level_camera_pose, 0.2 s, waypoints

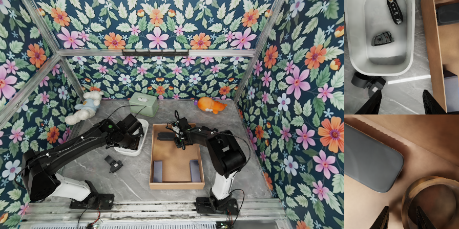R 56 861 494, -19 92 35, 88 0 48, 38. L -199 718 399, 6 94 32, 99 0 -17, 60. Camera 882, 1 77 64, 100 -1 0
R514715373481592535588500548038 L450679350506594532599500483060

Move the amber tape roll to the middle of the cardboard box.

R514715374481592535588500548037 L450679350506594532599500483059
